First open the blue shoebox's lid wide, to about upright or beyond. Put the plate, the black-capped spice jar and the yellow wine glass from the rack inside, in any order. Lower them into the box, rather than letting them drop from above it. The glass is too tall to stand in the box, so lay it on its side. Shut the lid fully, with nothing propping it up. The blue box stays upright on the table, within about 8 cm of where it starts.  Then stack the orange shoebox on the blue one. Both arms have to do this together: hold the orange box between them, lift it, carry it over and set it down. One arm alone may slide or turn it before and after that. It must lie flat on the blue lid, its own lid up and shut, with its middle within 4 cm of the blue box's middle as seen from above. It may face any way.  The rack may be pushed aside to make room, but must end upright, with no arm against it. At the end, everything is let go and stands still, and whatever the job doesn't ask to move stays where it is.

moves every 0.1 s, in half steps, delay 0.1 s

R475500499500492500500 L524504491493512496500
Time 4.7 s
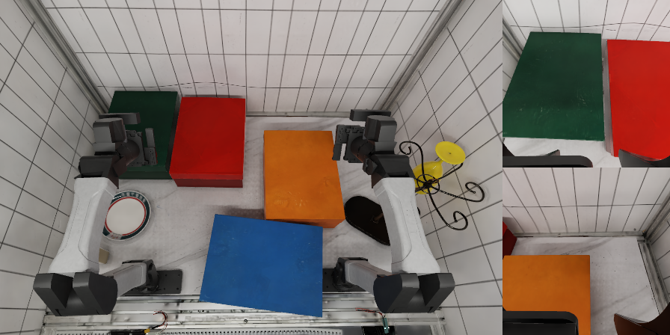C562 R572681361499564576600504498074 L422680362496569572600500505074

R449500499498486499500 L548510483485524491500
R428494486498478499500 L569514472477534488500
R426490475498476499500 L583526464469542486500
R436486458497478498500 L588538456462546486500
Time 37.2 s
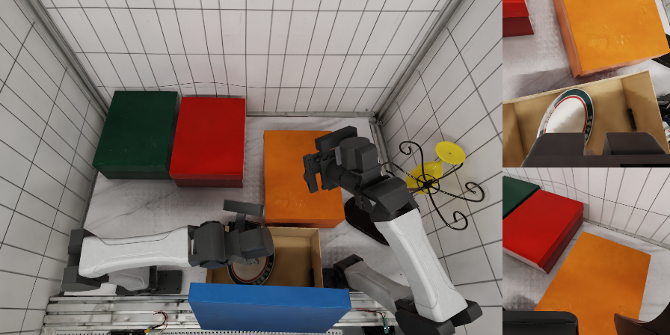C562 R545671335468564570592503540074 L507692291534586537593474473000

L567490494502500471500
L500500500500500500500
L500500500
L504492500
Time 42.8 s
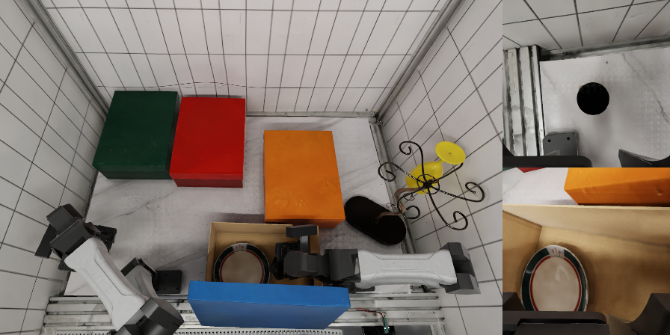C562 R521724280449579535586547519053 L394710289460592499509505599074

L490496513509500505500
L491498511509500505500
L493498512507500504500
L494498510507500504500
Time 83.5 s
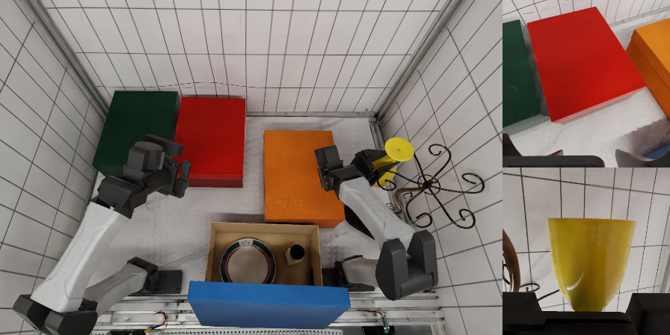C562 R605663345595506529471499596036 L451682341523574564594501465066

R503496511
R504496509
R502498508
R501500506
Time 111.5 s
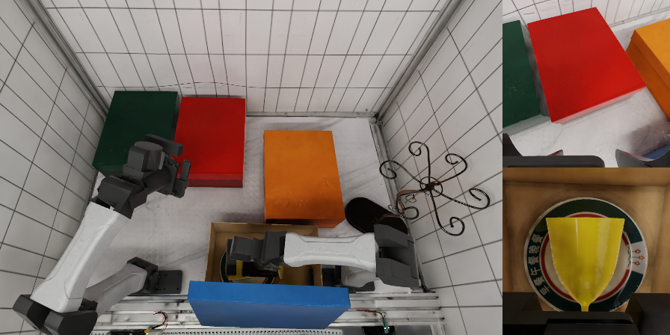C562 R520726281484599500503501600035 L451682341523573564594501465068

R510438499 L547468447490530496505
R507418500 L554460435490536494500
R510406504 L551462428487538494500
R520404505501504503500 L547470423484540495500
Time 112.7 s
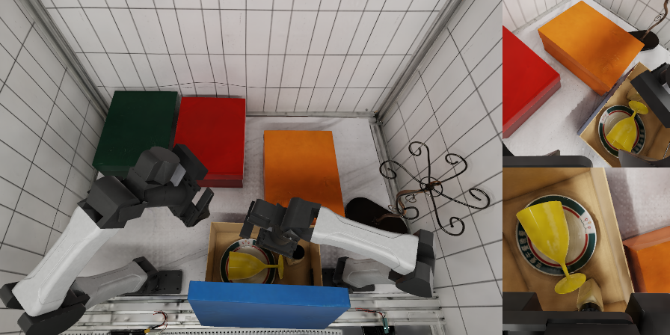C562 R532702292487599503546503589035 L476663311559576528558484420074

R543476541502554501500 L534470415483542497500
R542476542503554502500 L532470414483544497500
R542478542504556500500 L530472413482544498500
R542480542504556500500 L528472412482544498500
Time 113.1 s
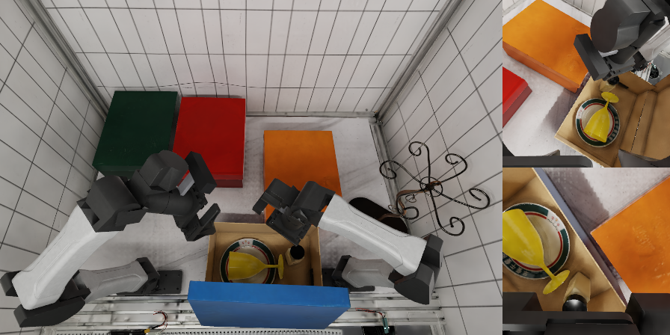C562 R537701298489599506567503574035 L483658301565575512541478412074

R543482541504554500500 L527472411484544499500
R543484541504554500500 L525472410485544498500
R545484542504554500500 L522474410485544498500
R546486540504554500500 L521478409484544499500
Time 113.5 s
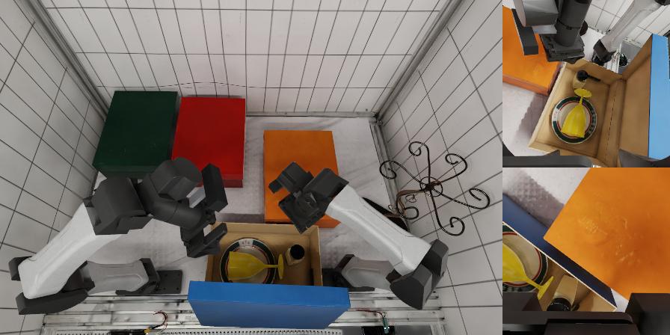C562 R544700306493599509587502549035 L490653286567573490517471406074

R544486539504554500500 L520482411484544499500
R544486539504554500500 L519484408484544499500
R544488539504554500500 L516486409486544501500
R546488540506554499500 L516484409486544501500
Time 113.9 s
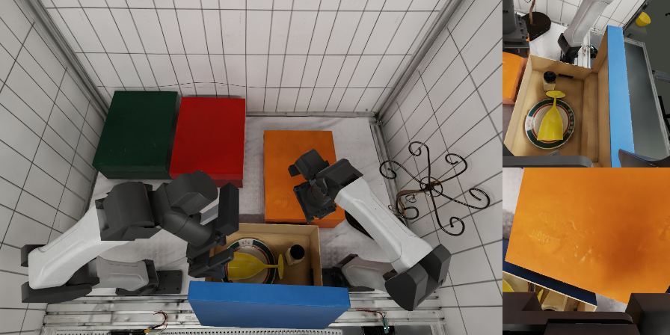C562 R549700311495599510597502525035 L494651274564572473498466406074

R546488540506554499500 L508488437490530501500
R547490543506554499500 L500494465492516502500
R545492542503552499500 L493498484496508502500
R540494539503546499500 L492496490497504501500
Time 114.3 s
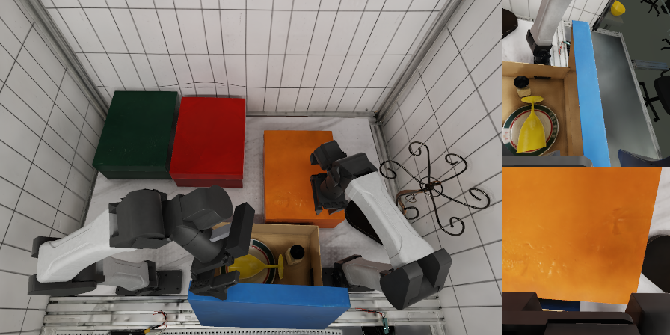C562 R557701318500599511600501493035 L496650266561570463488462408074

R531492533506538499500 L494498491
R518490525506524499500 L494498494
R515490526507520500500 L494498494
R515490526507520500500 L496498495
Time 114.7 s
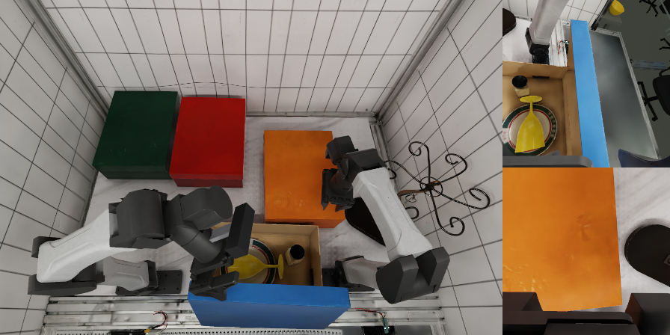C562 R560701320501599510598501481035 L495650266560570462487461409074

R519492526507520500500 L498498496
R518492528507520500500
R518492528507518500500
R518492528506518499500
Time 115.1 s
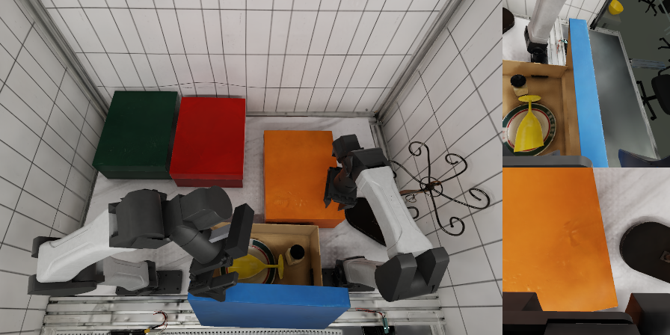C562 R563701322502599510596501471035 L495650266560570461487461409074

R515490526506516499500
R510490522506510499500
R506490518507506500500
R504490517507504500500
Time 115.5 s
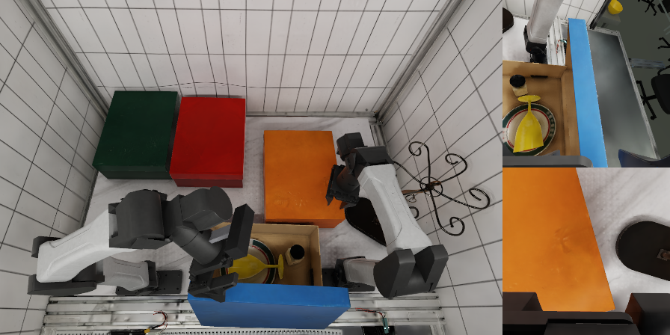C562 R564701323503599510594501467035 L495650265560570461487461409074

R504490517508504498500
R505490515506504499500
R503490514506504499500
R504494509
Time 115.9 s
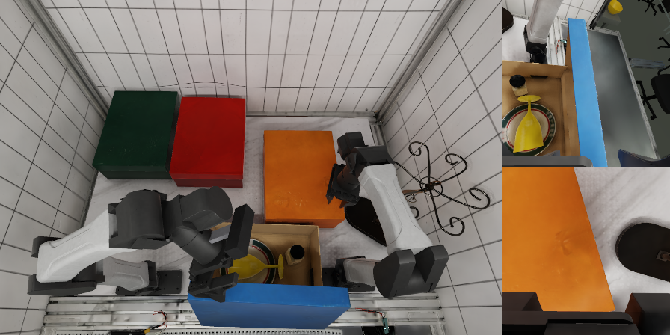C562 R564700325503599512594501466035 L495650265560570461487461409074

R502500504
hold
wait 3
L508508491501504503500
L516518482501508506500
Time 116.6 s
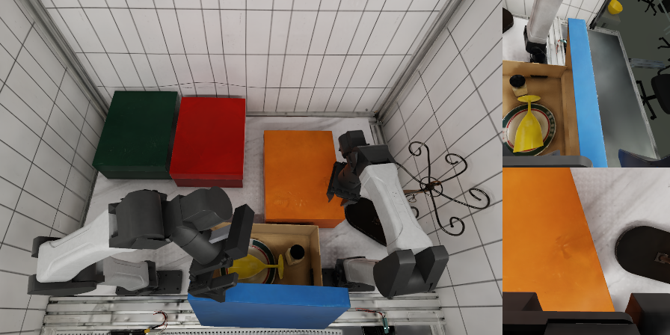C562 R564700325504599513594501465035 L495650265559570461486461409074

L525530475499512509500
L535542477500510512500
L544554485498508515500
L546562491495508516500
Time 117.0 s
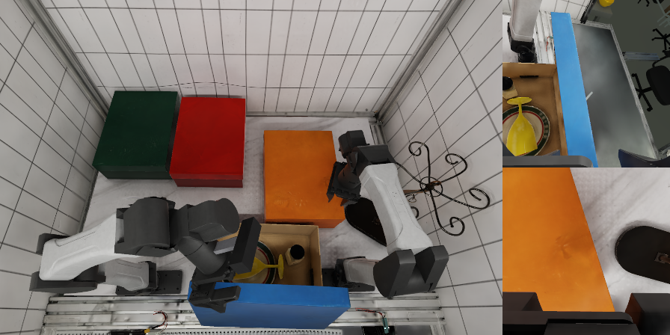C562 R564700325504599513594501465035 L497653259554572455479460411074

L540558520493506512500
L531552540493506507500
L521542562490506501500
L515540575491506499500
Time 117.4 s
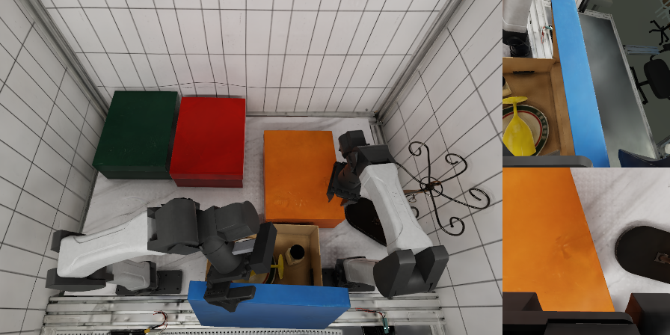C562 R564700325504599513594501465035 L501659264550572453479457412074

L509546574487508499500
L506554570486510501500
L502562565480510502500
L502562565478508501500
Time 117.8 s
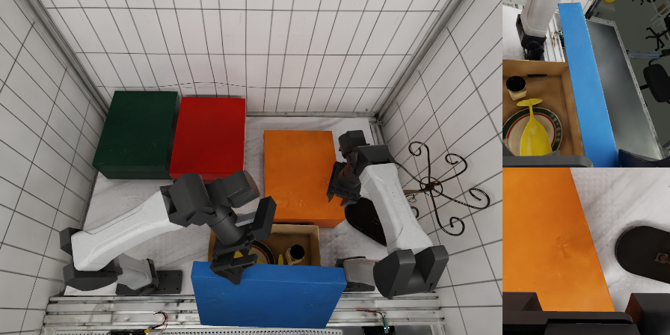C562 R564700325504599513594501465035 L503664276552569449478453415074

L503562563477504500500
L505560560474500500500
L505562557469494500500
L504562559466490502500
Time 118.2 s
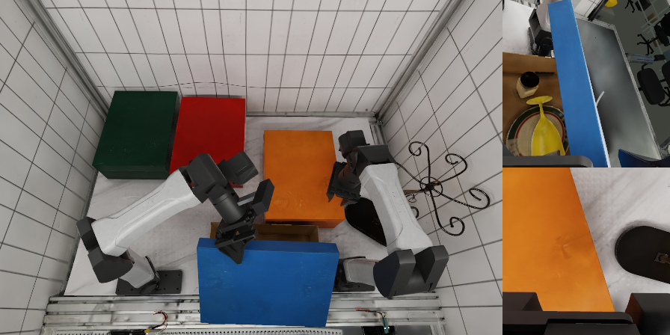C562 R564700325504599513594501465035 L504672287553563443479444420074

L504564559463486503500
L507564558462484505500
L505568550459482505500
L503570544459482505500
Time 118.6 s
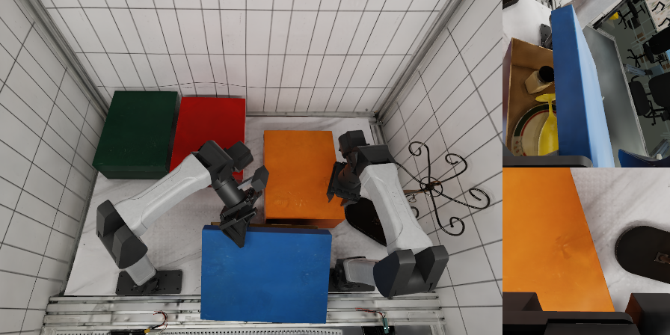C562 R564700325504599513594501465035 L504682298557554438488431429074

L503566544462482505500
L505562545466482502500
L506548548471482501500
L504536547474482500500
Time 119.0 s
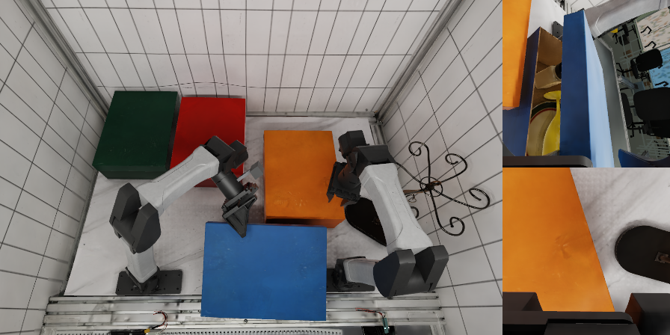C562 R564700325504599513594501465035 L504691306561546436497420440074

L503528544479484499500
L504524543482486498500
L506524536485488498500
L505528534487490499500
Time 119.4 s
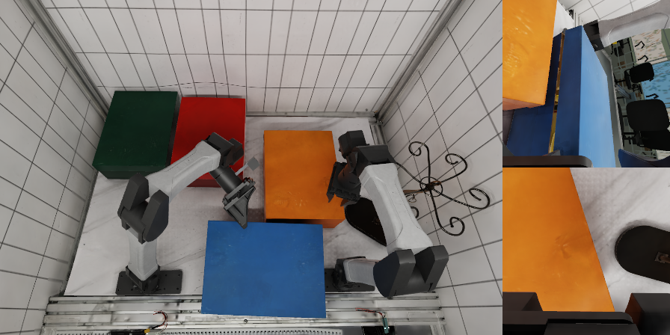C562 R564700325504599513594501465035 L505694312566541437500416446074

L502536532488492500500
L503538533493492500500
L502532527496494500500
L503524530497494498500
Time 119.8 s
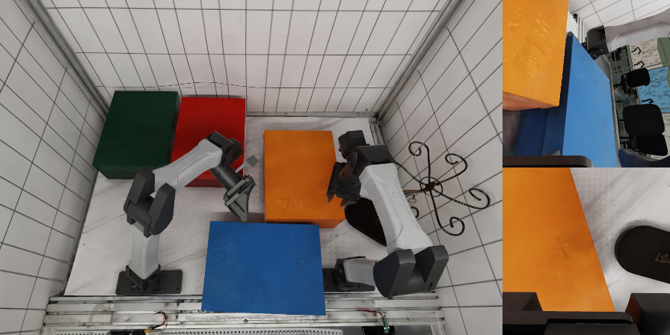C562 R564700325504599513594501465035 L505698315567539437502414449074

L502518532498494499500
L502518534498492499500
L500516531497492501500
L500516531497492501500
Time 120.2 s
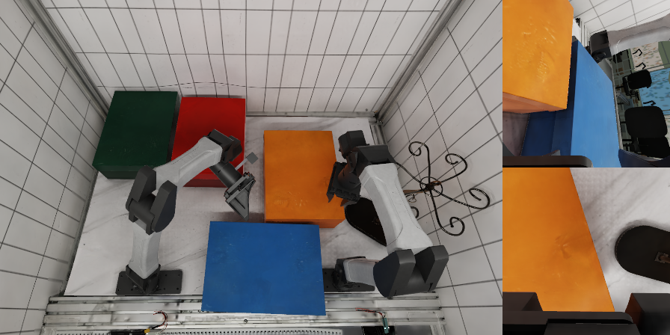C562 R564700325504599513594501465035 L505698318568539439502415448074

L500518531497492501500
L499518528496494500500
L498518522494494501500
L499518516494496501500
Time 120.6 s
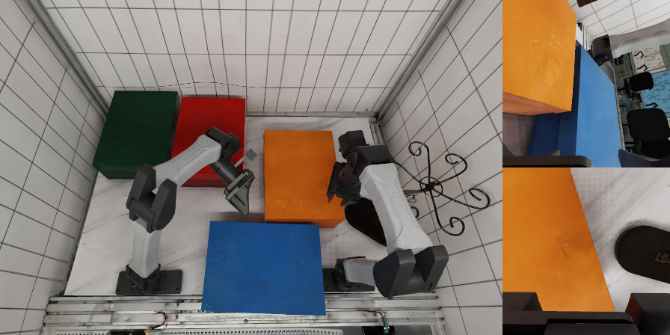C562 R564700325504599513594501465035 L505699321570540440502415447074

L498516511494496501500
L498514511494496501500
L496514510494496501500
L498514508494496501500
L499508506
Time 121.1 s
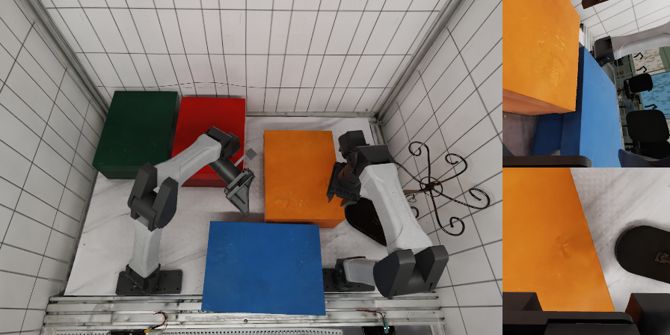C562 R564700325504599513594501465035 L505700322570539440504414448074

L501504503
hold
hold
hold
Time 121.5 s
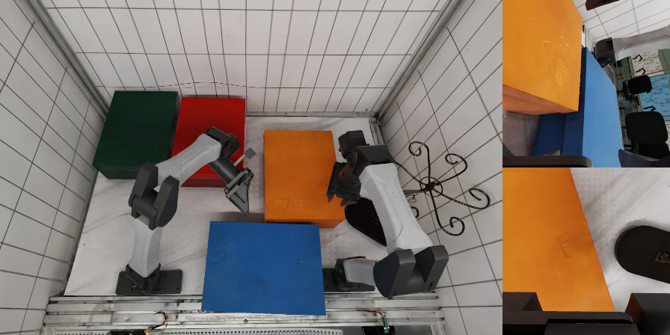C562 R564700325504599513594501465035 L505700322571538440503414449074

hold
R514502497491486495466 L503502511514504499460
R529504492484474492466 L507502523529508499460
R542506488476464490481 L510500537543512498460
R552500488473458486500 L512502542552514499462
